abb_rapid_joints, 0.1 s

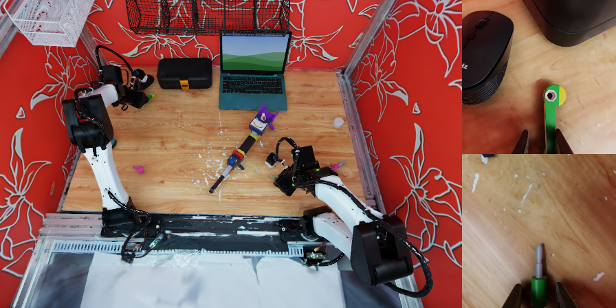R joints 15 57 20 -29 -15 -32, 178 -209 15, 29 36 -89, 77 -64 -1, 30. L joints 13 132 96 -23 22 32, 547 359 19, 55 -26 -79, -44 -90 0, 25. Camera -154 -33 869, 46 0 -89, 2 -100 1
T_ROB_R: MoveAbsJ [15.1,57.0,19.5,-29.0,-15.4,-31.9], vmax, fine, tool0;
T_ROB_R: g_MoveTo 30.1;
T_ROB_L: MoveAbsJ [13.0,131.8,95.8,-23.0,22.3,32.4], vmax, fine, tool0;
T_ROB_L: g_MoveTo 25.3;

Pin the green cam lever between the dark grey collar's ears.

T_ROB_R: MoveAbsJ [15.8,57.1,19.4,-28.5,-14.8,-31.4], vmax, fine, tool0;
T_ROB_R: g_MoveTo 29.4;
T_ROB_L: MoveAbsJ [12.3,131.9,95.3,-21.8,22.4,31.9], vmax, fine, tool0;
T_ROB_L: g_MoveTo 24.2;
